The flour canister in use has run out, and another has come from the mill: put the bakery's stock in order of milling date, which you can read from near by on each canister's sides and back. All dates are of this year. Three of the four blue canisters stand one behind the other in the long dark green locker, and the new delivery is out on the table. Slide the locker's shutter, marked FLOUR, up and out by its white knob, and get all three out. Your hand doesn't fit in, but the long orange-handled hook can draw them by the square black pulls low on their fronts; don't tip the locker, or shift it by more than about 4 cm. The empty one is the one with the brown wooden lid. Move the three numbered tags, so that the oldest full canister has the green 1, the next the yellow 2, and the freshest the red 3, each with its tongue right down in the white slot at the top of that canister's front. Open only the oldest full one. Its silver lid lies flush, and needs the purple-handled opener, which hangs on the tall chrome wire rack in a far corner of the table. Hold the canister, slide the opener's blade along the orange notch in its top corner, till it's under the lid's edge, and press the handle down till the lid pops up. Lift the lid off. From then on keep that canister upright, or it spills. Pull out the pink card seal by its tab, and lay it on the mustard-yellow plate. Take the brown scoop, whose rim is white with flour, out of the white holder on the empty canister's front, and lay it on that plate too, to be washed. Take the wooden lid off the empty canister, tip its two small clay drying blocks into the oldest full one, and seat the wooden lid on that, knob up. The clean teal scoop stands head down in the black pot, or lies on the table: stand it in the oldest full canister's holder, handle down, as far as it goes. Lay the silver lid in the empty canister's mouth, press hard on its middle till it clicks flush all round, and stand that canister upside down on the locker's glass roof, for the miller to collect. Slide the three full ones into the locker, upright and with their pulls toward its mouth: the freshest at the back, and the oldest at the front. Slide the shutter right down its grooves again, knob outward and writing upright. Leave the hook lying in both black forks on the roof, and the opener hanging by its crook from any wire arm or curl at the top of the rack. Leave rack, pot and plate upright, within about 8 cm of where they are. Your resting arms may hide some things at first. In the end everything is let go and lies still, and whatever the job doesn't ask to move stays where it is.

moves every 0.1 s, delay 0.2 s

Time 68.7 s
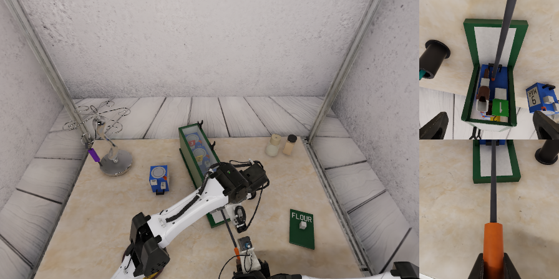C546 R532696305474566571595503532020 L516676351493588547407512464094

R495494505504501504490
R496496503502500503490
R498498501
hold
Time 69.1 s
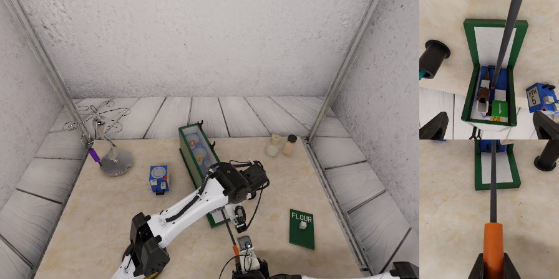C546 R531694307473562574595505531020 L516676351493588547407512464094

hold
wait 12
R498502502
R496502506
R496502505
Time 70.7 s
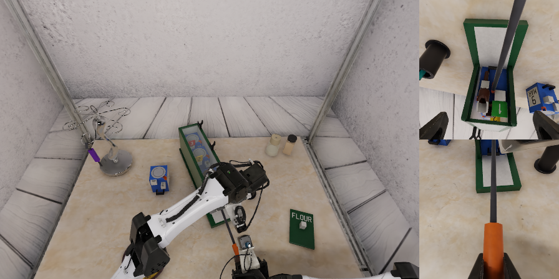C546 R531694307472561574595505531020 L516676351493588547407512464094

R495502503
R495502500
R495502499
R495502499
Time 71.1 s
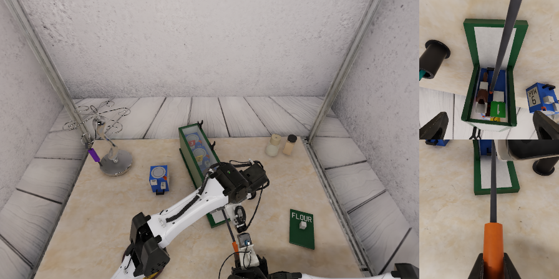C546 R531694308473561575595504531020 L516676352493588547407512464094

R495502499
R496502499
R497501499
R498501499
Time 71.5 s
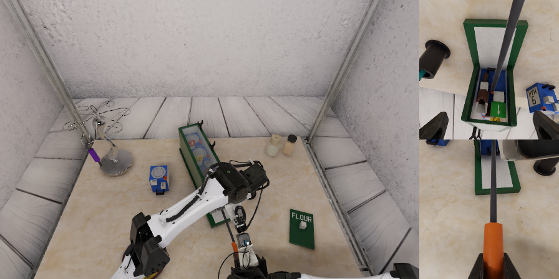C546 R530694309473561574595504531020 L516676352493588547407512464094

R499501498
R499501498
hold
hold
